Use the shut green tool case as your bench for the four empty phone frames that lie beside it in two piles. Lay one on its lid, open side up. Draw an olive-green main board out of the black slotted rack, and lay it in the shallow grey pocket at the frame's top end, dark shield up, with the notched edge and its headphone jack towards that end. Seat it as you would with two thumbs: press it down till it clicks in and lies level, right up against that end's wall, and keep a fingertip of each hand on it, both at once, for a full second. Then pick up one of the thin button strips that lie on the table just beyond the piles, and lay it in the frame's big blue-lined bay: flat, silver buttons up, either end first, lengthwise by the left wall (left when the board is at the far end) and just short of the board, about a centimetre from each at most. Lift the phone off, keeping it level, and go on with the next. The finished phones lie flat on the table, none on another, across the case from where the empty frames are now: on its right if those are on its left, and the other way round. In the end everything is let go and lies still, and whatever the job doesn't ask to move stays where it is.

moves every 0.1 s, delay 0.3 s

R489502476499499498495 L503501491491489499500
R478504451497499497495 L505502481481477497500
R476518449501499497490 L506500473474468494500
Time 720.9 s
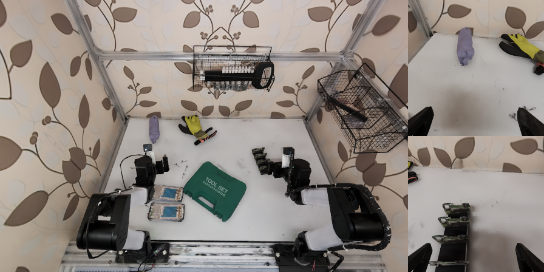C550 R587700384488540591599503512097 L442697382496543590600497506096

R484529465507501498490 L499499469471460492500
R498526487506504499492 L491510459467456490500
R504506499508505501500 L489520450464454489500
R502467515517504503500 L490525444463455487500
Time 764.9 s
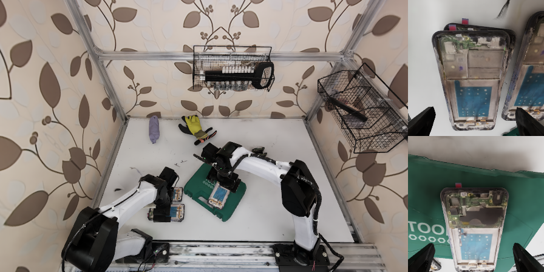C550 R521704349500600499588499452091 L462714327504600503501497600092

L498501499
hold
hold
hold
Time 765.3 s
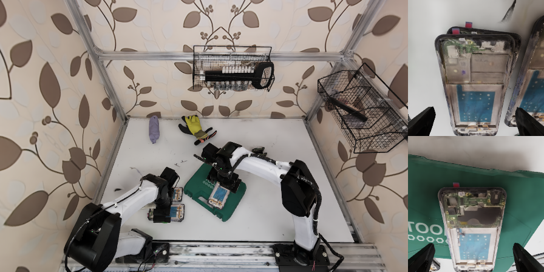C550 R521704349501600499588499452091 L461716327502600501501499600092

R499502500 L499503499
R499506500 L499506499
R498509499 L499510499
R496510501 L499512500
R494510502 L500509501
R492510503502500502500 L501505503
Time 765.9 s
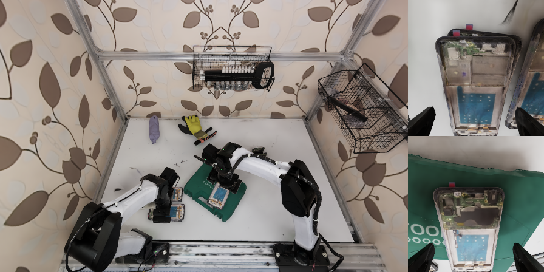C550 R522705348502600498588497452091 L461716327501600500501500600092

R493508503 L501502504
R493505503 L501502503
R493504502 L501502502
R494504502 L501502501
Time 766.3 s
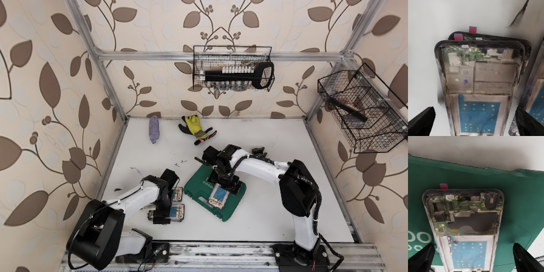C550 R522707347502600498588497452091 L460719326501600499500501600092

R494504502
R495504502
R495504501
R497502501
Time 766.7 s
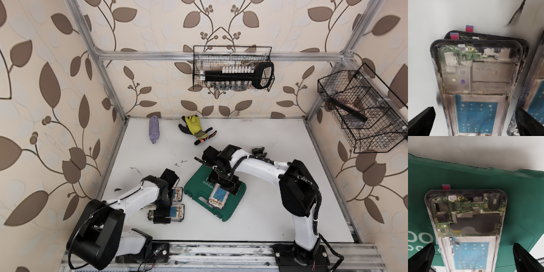C550 R522707348502600498588498452091 L460719327501600500500500600092

R498501501
hold
hold
hold
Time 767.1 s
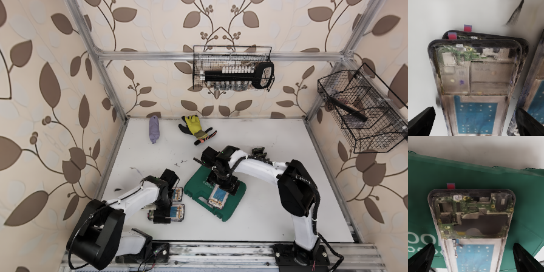C550 R521708348501600499588499452091 L461719327501600501501499600092

R501500500500500500495 L500500500500500501495
R500499500500500500495 L500500500500500501495
R500499500500500500490 L500500500500500500490
R500499500500500500490 L500499500500499500490
R500499500500500500490 L500499500500499500490
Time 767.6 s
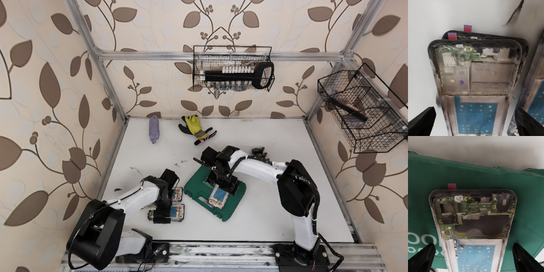C550 R521708348501600499588499452088 L460719327501600500501500600089

R500499500500500500490 L500499500500499500490
R500500500500500500490 L500499500500500500490
R500499500500500500490 L500500500500500500490
R500499500500500500495 L500499500500500500490
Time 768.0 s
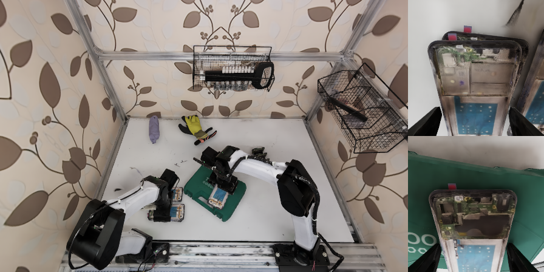C550 R521708348501600499588499452075 L460719327501600500501500600075

R500499500500500500495 L500500500500500500495
R500500500500500500495 L500499500500500500495
R501488500500500500505 L500491500500500500495
R501477500 L500482500500500500505
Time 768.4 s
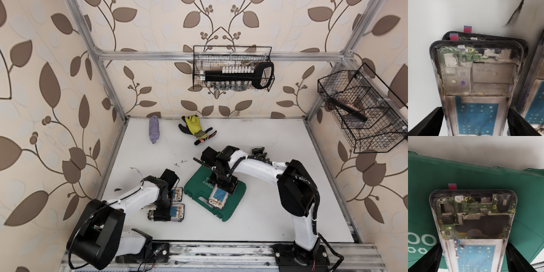C550 R521708348501600499588499452073 L460719327501600500501500600073

R521473497500497500500 L500456500
R541473495500494501500 L502432503
R566479490500491501500 L517436506501515500500
R580481491501489502500 L529452503498529501500
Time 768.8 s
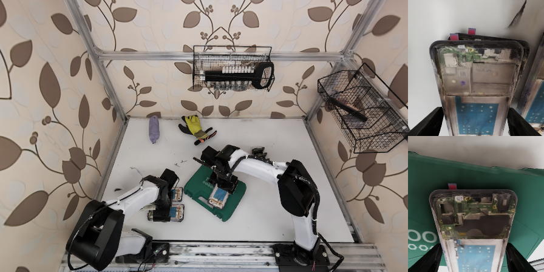C550 R521707348501600499588498452073 L460717326500600499501501600073

R581484492502487503500 L538480498494541503500
R576489493503484503500 L541494502495547503500
R573495494503482504500 L545498508497550501500
R574500494503481503500 L549497513499551499500
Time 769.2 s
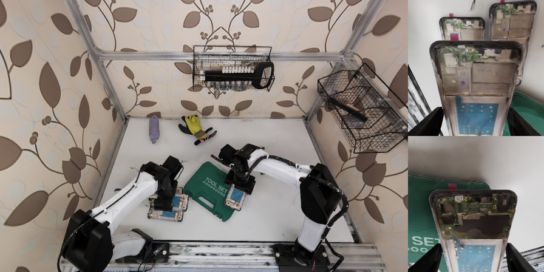C550 R541703344503600496589495455073 L467698330502600504517496598073

R574506493504481503500 L552496517500552498500
R573510493504480503500 L553496517501553497500
R572513494504479503500 L554497517501554496500
R571514496505478503500 L554497517501554496500
